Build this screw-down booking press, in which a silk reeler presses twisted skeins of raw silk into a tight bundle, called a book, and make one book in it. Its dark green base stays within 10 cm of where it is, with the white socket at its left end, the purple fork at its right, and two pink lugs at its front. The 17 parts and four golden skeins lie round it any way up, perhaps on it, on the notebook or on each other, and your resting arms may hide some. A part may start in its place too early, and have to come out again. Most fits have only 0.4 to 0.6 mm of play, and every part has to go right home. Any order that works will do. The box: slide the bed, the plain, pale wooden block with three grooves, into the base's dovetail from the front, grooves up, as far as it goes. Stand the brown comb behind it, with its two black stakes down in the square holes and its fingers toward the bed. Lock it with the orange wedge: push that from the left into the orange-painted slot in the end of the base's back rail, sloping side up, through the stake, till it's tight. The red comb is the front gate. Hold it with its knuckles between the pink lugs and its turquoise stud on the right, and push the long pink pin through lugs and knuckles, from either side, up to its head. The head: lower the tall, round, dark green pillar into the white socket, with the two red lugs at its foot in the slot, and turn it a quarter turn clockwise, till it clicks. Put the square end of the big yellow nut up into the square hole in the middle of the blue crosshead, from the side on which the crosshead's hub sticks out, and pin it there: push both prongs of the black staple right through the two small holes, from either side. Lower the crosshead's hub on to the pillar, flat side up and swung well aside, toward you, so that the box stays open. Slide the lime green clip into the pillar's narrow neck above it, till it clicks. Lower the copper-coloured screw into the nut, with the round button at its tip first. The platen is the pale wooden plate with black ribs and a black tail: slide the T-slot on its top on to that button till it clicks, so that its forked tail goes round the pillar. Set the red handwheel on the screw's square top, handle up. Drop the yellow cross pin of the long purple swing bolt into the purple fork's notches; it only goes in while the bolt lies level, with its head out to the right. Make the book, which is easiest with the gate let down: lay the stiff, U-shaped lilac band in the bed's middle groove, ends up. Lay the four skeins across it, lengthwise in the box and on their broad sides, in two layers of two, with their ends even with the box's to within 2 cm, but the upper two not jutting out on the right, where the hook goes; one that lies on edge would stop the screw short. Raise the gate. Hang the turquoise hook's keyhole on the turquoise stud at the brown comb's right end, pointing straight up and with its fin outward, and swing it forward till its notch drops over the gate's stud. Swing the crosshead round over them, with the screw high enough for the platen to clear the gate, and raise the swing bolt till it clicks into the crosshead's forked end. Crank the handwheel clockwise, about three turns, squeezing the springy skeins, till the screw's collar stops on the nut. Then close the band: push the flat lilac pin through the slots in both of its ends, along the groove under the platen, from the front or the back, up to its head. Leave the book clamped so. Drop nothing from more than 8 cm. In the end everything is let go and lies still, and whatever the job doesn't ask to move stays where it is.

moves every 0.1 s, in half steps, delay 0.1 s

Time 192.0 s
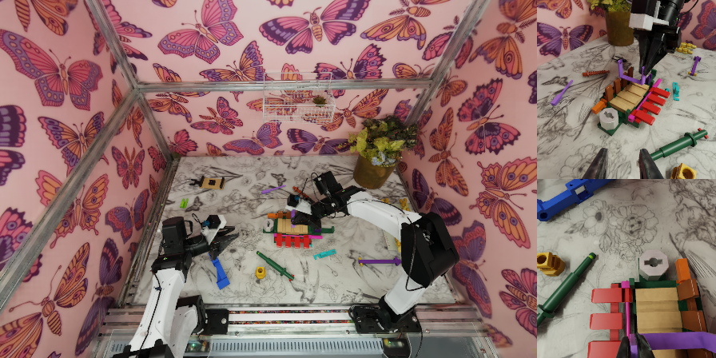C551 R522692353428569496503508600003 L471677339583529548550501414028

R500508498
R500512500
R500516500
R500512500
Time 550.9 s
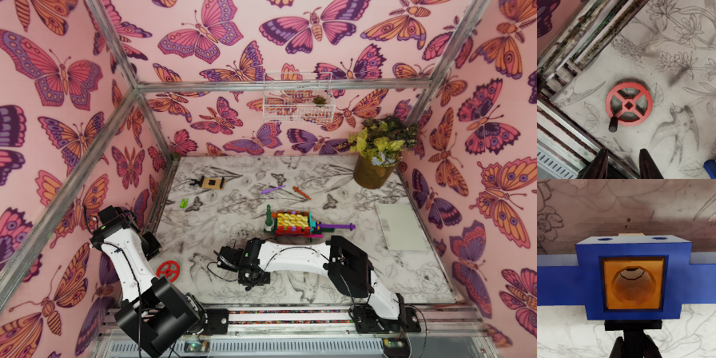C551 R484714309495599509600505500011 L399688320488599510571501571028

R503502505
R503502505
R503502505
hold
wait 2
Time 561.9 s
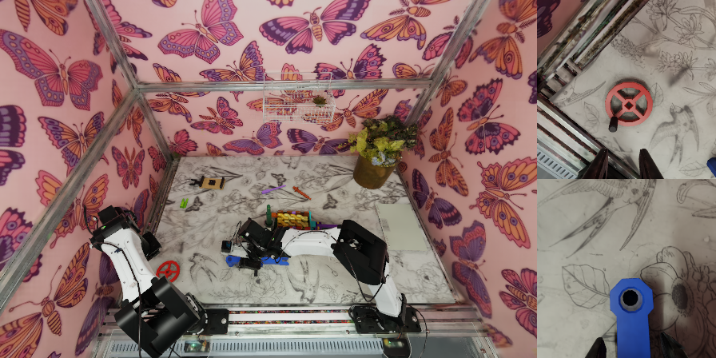C551 R471715327439579499500502600029 L399688320488599510571501571028

R500500500500500500481
R500500500500500500481
R500500500500500500481
R500480500 L517500506508504502500
R500462500 L536498511513508505500
R502436500 L562498516522512510500
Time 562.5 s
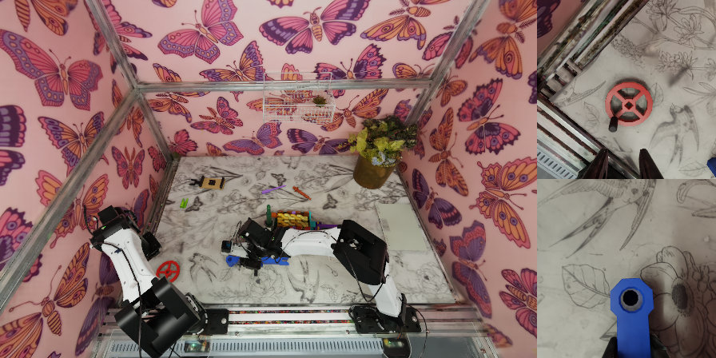C551 R471715327439580499500502600020 L400688320487599511571501570028

R504412501 L581496523529514509500
R506412501 L565498521525510506500
R523400514 L561498522525506506500
R539392526503500505490 L561500526525506506500
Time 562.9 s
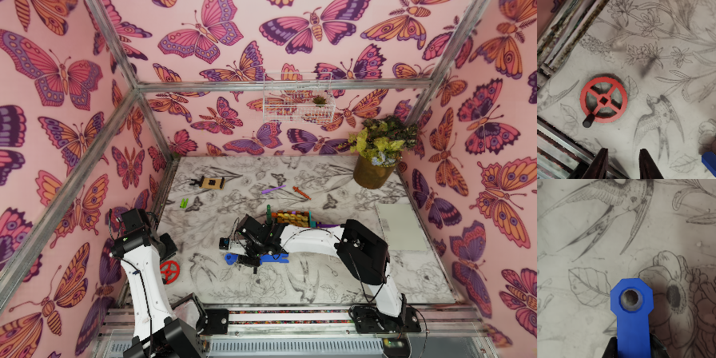C551 R471710327441581498500503600020 L412687322484595525579497562028

R546392530503500505490 L566500525527506507500
R552390540504498507490 L558496523527504509500
R556394539502496507490 L548496521526498511500
R556400533502494507490 L544498522524498510500
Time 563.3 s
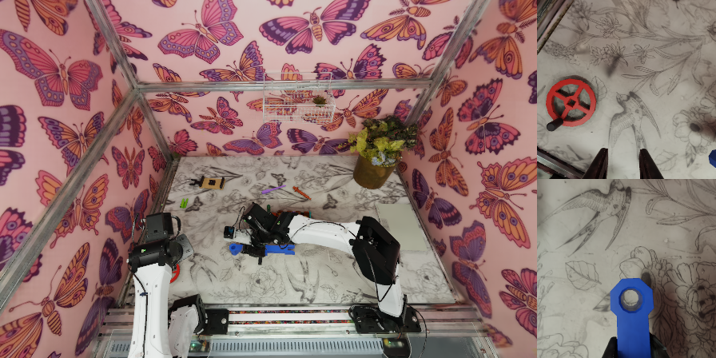C551 R477700333442581500503502600020 L425686326485591539585492552028

R558400531500494506490 L540498523524496510500
R559400528502492507490 L535494524526494511500
R560400526502492507490 L533494523526492511500
R561398526502492507490 L535492524529492509500
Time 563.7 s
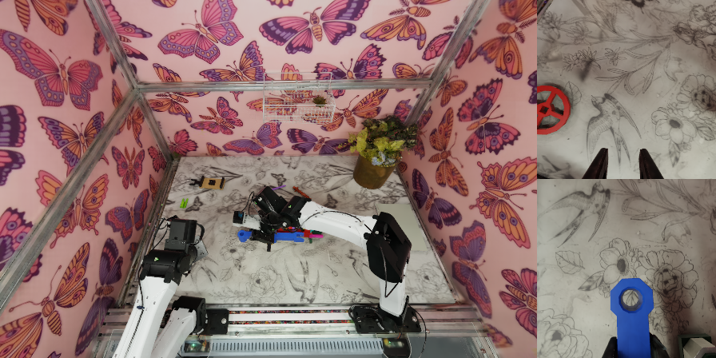C551 R485691341442582501505502600020 L435686328485585550589490544028

R562398524500492506490 L537490526530492510500
R561400522500492506490 L537490526530492510500
R563402520500492506490 L542488529532494510500
R565404519500490506490 L545488532534494511500
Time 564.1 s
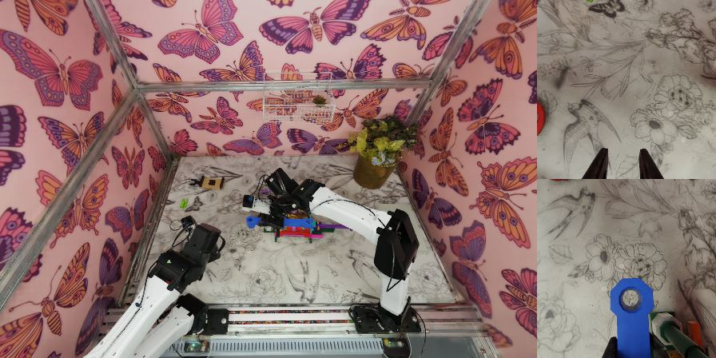C551 R493681349442581502506502600020 L444685330486579560593488536028

R564404516500490506490 L549490533536496511500
R564406516501490504490 L553486534538496512500
R564412514499490504490 L557484535543498511500
R561426512496490501490 L555480535541498509500
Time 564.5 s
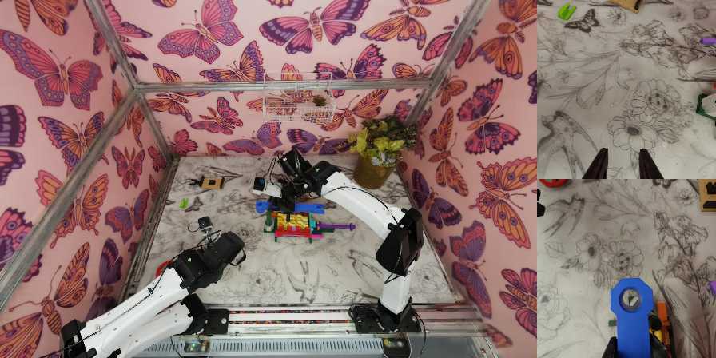C551 R501668357440580505507499600020 L456685333487570570595490528028

R549454510494492500490 L561480534543500509500
R537482509490492498490 L567476536545502509500
R527498501488490497490 L562478532541504509500
R506516493490490499490 L564478533542504507500
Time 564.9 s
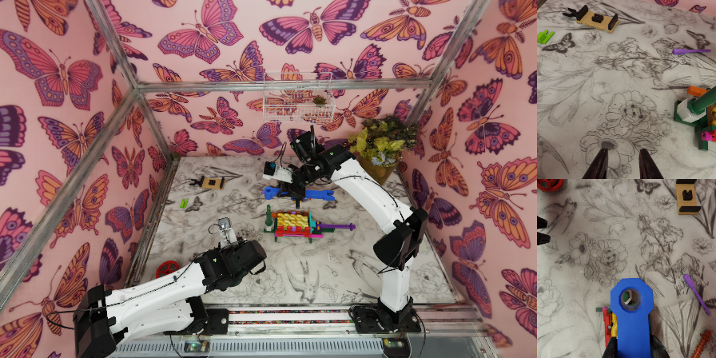C551 R508660364440580506507498600020 L468685337487558581598493520028

R491530485493492502490 L568474534544506507500
R486532482493492502490 L563476529539508508500
R489538487495494503490 L563478527539510510500
R488528489500494506490 L560474526539508510500
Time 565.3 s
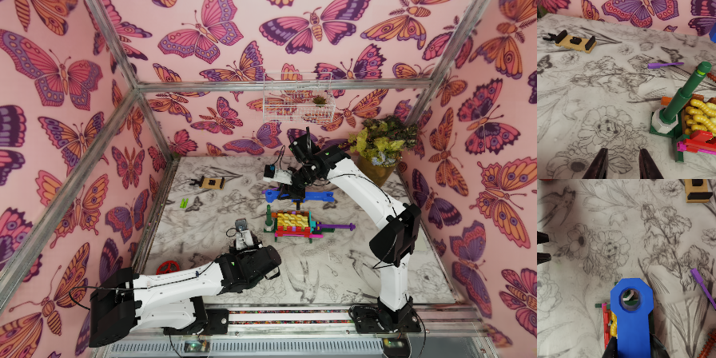C551 R509666365442582502506501600020 L479685341491544589599494513028

R491524487500494508490 L550476521533506508500
R494506484500494508490 L545476518529504507500
R498486485502496507490 L538474514526504505500
R503484482 L536480513523504506500
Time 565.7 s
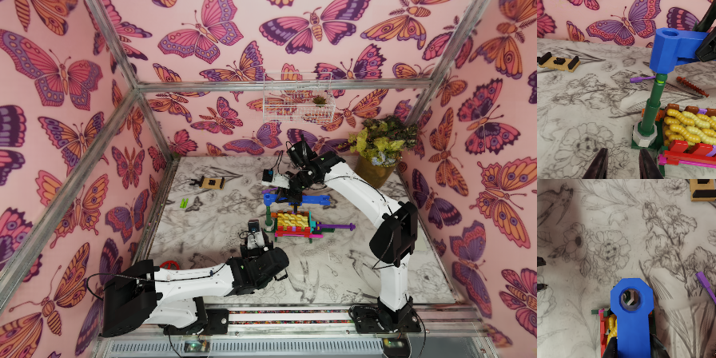C551 R507672365441581502505502600020 L488683344496532595600496506028

R505484481 L525486508519502505500
R505484479 L521488507517500504500
R505484479 L517488504515500504500
R505484481 L515490504514500503500
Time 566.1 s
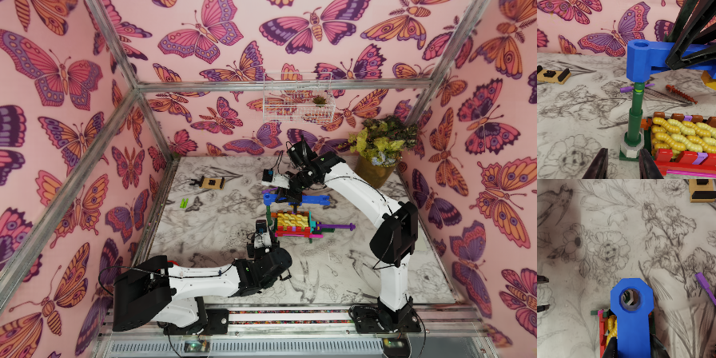C551 R507672365441581502505501600020 L493682345498525597600497502028

R502486484 L514492503513500505500
R501486488 L514494503513500505500
R500490492 L512496503511500505500
R500494494 L506496501509498504500
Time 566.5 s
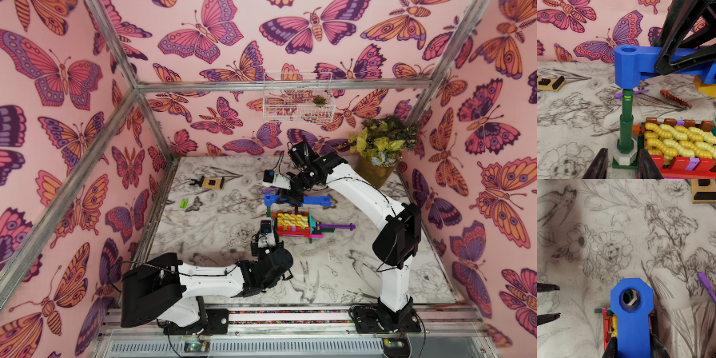C551 R508670364440580502505501600020 L496681346500521598600499500028

L500494500506498501500
L497496497506496501500
L495500497
L495500497
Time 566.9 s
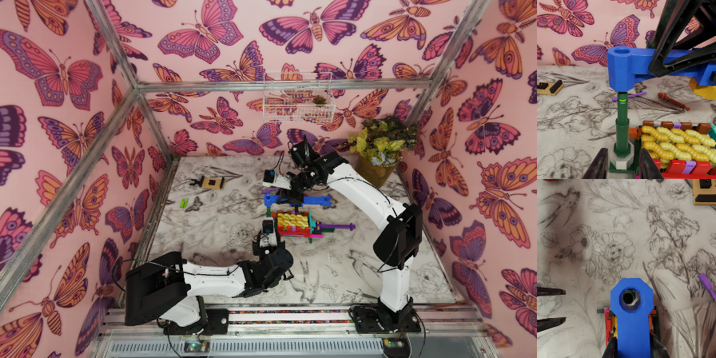C551 R508670363440580501504502600020 L497680347501519598600499500028

L494504499
L494504499
L496502499
hold
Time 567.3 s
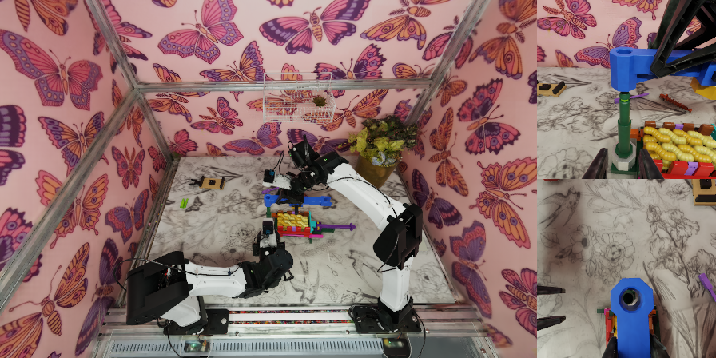C551 R508670363440580501504502600020 L496681346499518598600500501028

hold
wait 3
R500502498500498502490
R503504497499498506490
R503508497
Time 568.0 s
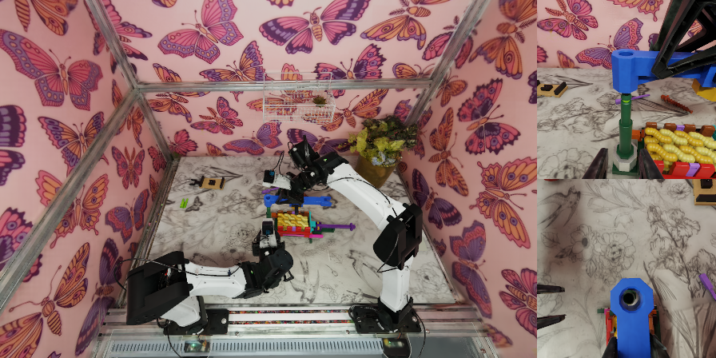C551 R508670362440580500503502600020 L496680346498517599600500502028

R501504502
R498496510505500505490
R497496512505500503490
R499494510
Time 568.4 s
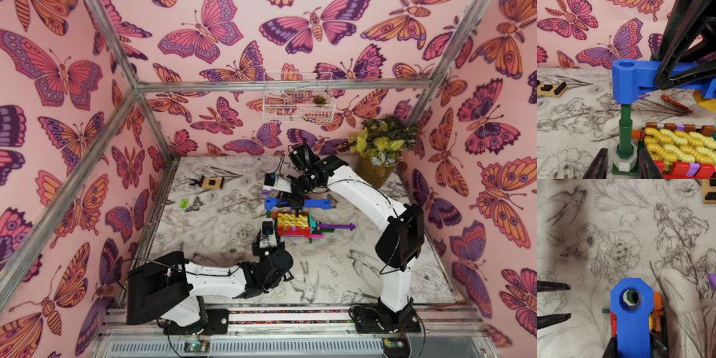C551 R508672361439579498502504600020 L496680346498517599600500502028

R501496511
R501496511
R501496511
R500496508
R500496506
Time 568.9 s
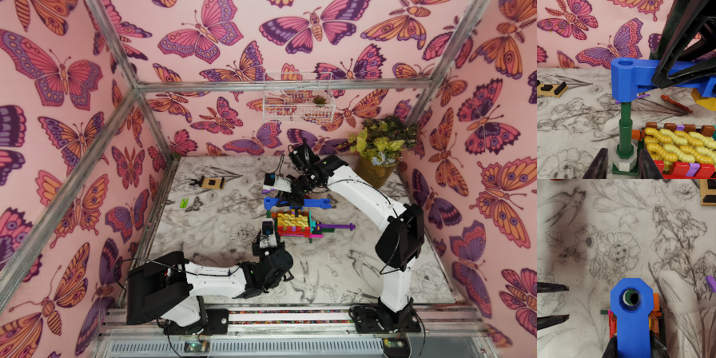C551 R507672361439579499502503600020 L496680346498517599600500502028

R501498504
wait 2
R503498503500502502490
R507498506
R507498504
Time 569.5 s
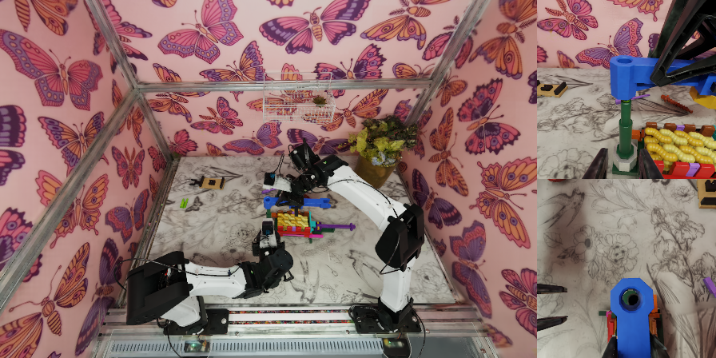C551 R507672362438578499502502600020 L496680346498517599600500502028

R503498503
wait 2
R499504498
R499508496
R499510496
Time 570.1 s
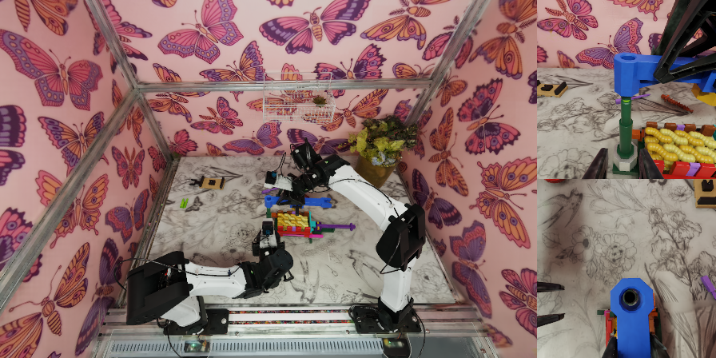C551 R508672363438578500502502600020 L496681346498517599600500502028

R499512496
R497512497
R496514499
R496516499
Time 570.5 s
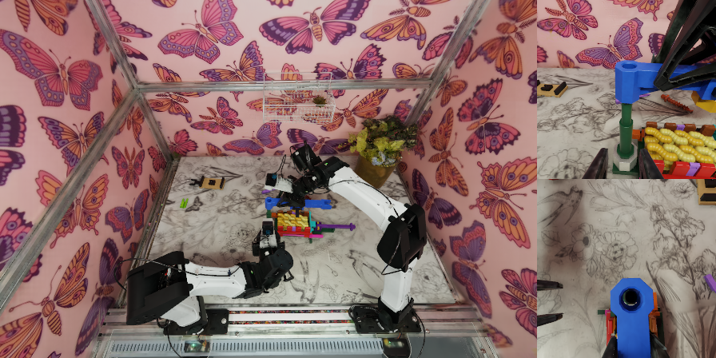C551 R508674362438578500502502600020 L496681346499517599600500501028

R498518500
R498512500
R498512500
R498514500
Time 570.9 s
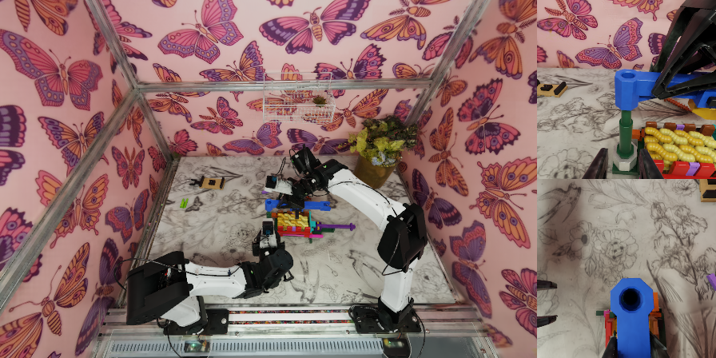C551 R508676362438578500502502600020 L496681346499517599600500501028

R498512500
R496514499
R496514499
R499514498
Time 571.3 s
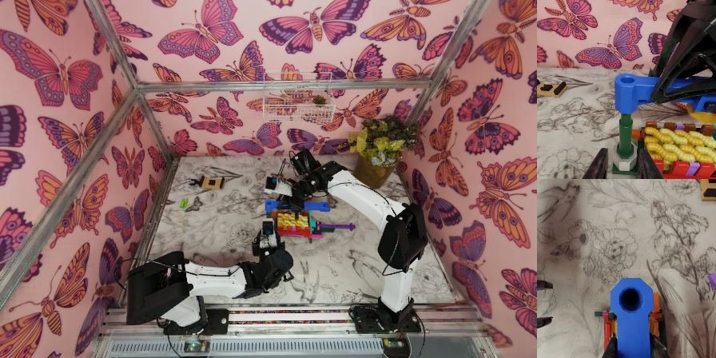C551 R508678362437578500502502600020 L496681346499517599600500501028

R498514500
R498514500
R498512500
R498514500
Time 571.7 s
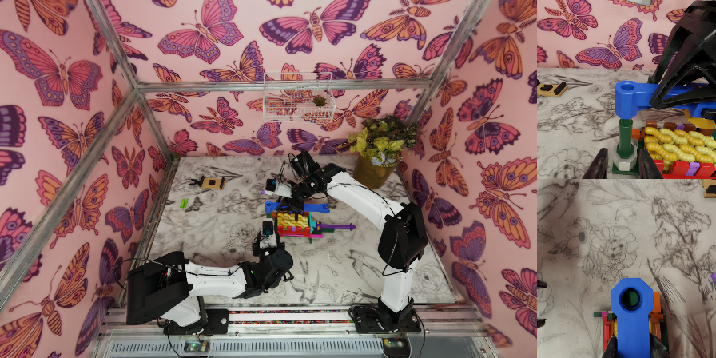C551 R508680362437578500502502600020 L496681346499517599600500501028

R499518498
R499518498
R498524500
R496530499
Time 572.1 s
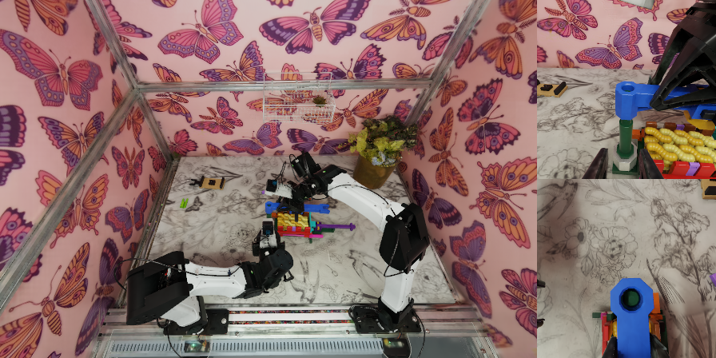C551 R508681362437578501503501600020 L496681346499517599600500501028

R496530499
R496536499
R500500500500500500490
hold
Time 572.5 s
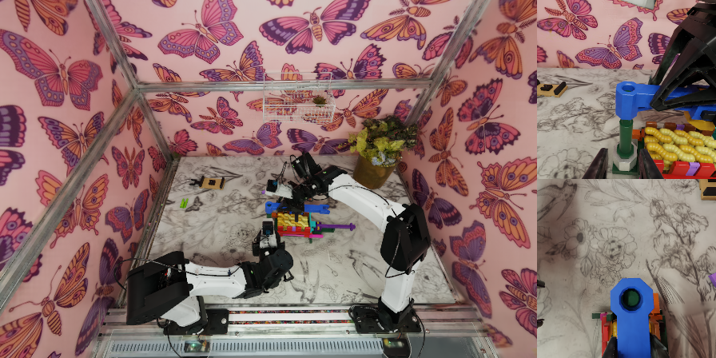C551 R508681362436577502503500600020 L496681346499517599600500501028

hold
hold
R499500498501498502490
R500500498501496504490
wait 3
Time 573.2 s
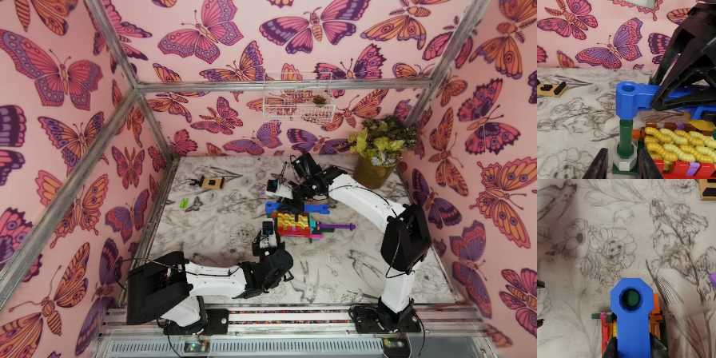C551 R508681362436577502503500600020 L496681346499517599600500501028

hold
R499506498
R499512498
R499512498
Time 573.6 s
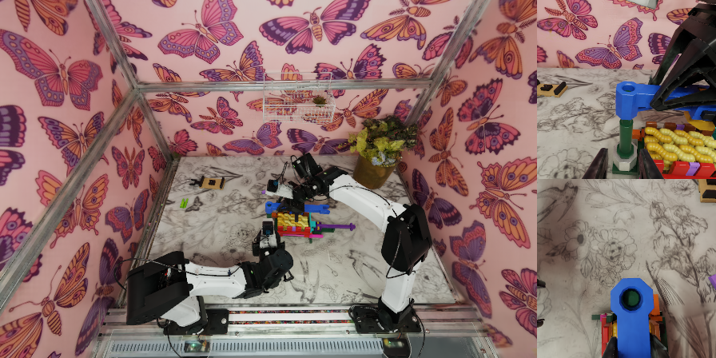C551 R508681362435576502503500600020 L496681346499517599600500501028

R499518498
R500524498
R500524498
R500530500
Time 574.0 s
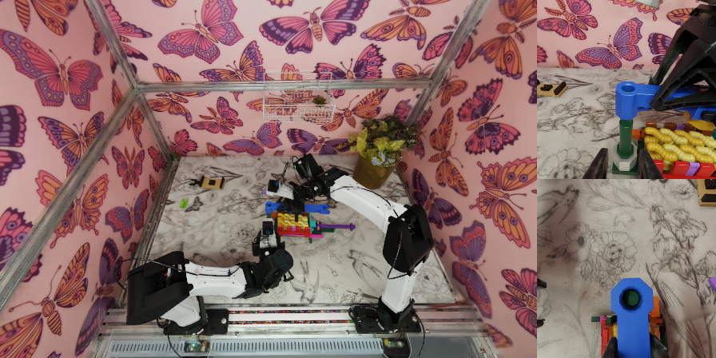C551 R508681362433574502502500600020 L496681346499517599600500501028

R500536500
R500536500500498494490
R500542500500500494490
R502548500500500492490
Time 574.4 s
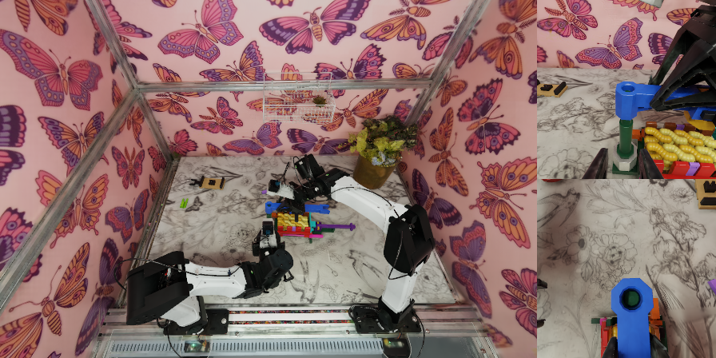C551 R508681362432573502502499600020 L496681346499517599600500501028

R501548502498500491490
R503548503499500489490
R500500500500500500490
hold
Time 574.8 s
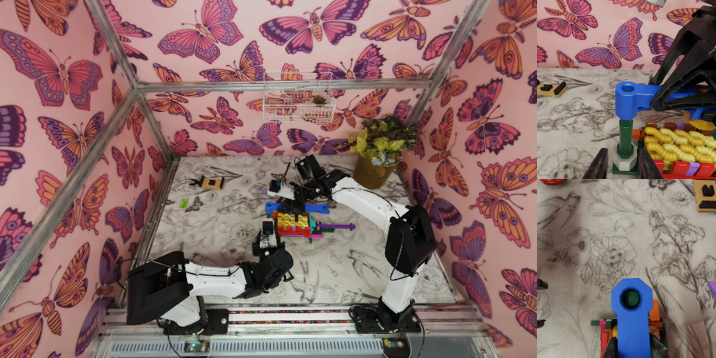C551 R508681362430572502502499600020 L496681346499517599600500501028

hold
hold
R500500498499500498490
R504498499499500496490
R504498499
R504498499
hold
R504498499
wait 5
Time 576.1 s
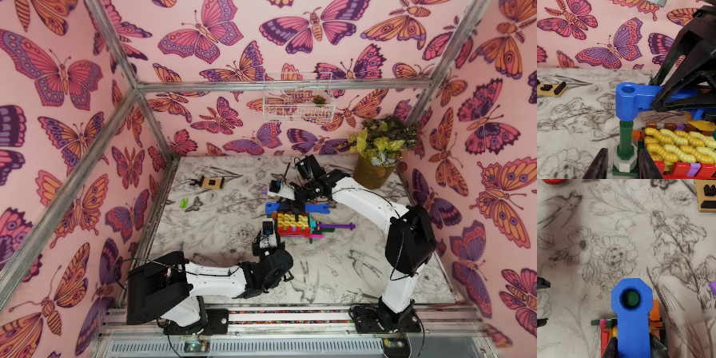C551 R508681362431572502501499600020 L496681346499517599600500501028

R501504502
R501512504
R501514504
R500520506
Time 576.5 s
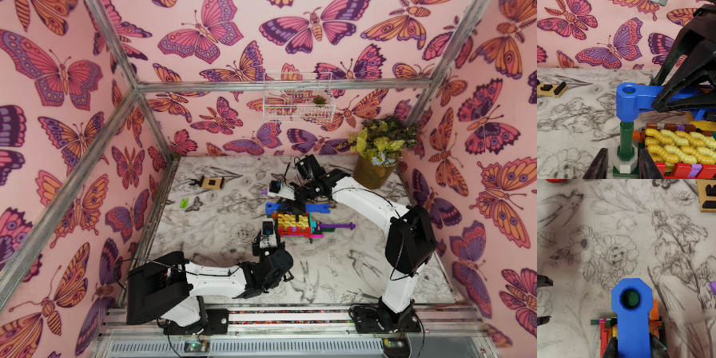C551 R508680361431572501500499600020 L496681346499517599600500501028

R501526504
R500528506
R501534504
R500540506
R500540506
R500546506
R500552506
R500554506
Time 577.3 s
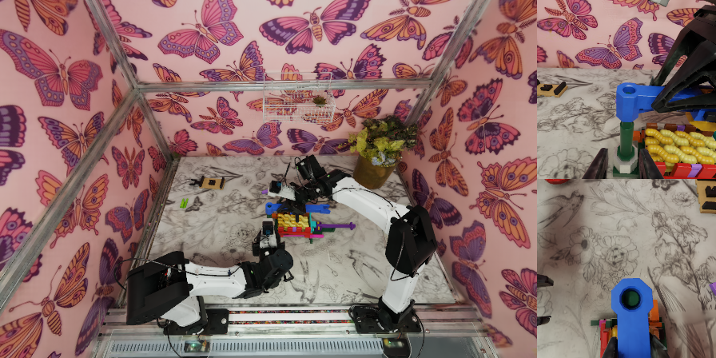C551 R508681361430572501500499600020 L496681346499517599600500501028

R500500500500500500490
hold
hold
hold
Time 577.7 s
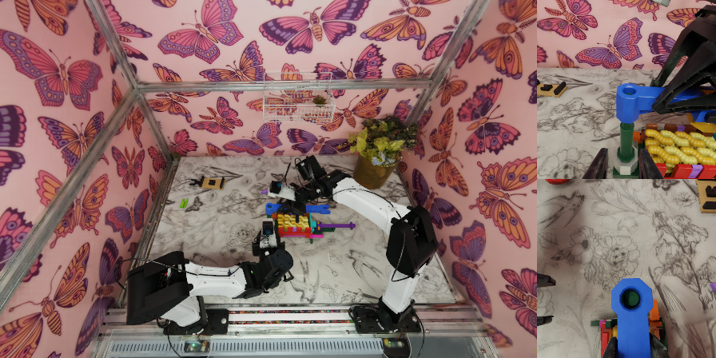C551 R508680361430572501500499600020 L496681346499517599600500501028

R499500506499502498490
R498500508497502495490
R498498510496504493490
R499502512494504492490
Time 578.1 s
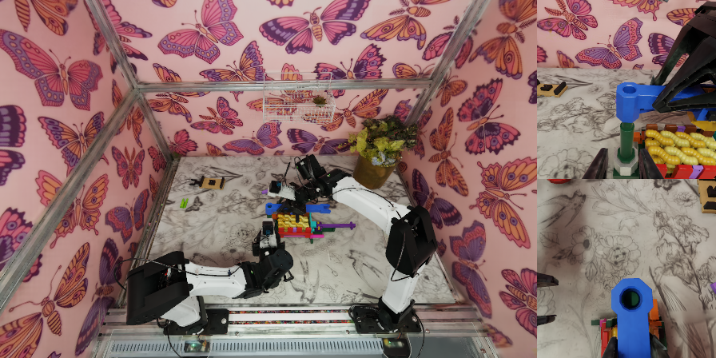C551 R508679361431572501500499600020 L496681346499517599600500501028

R500516515492506490490
R502526515491508487490
R501528513493508488490
R503528513494508490490
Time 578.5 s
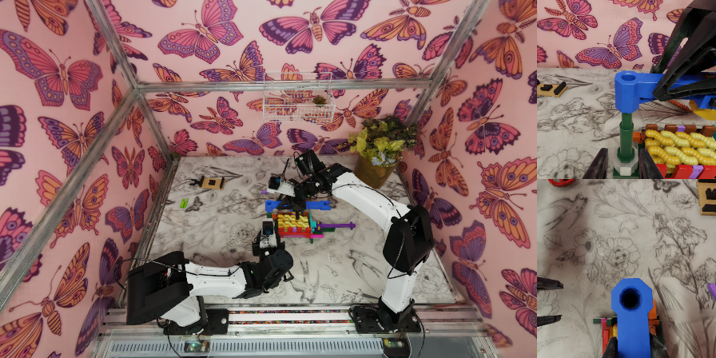C551 R508676361432573499499501600020 L496681346499517599600500501028

R503528513496508491490
R502528515498508493490
R502528515498508493490
R502526515498508493490
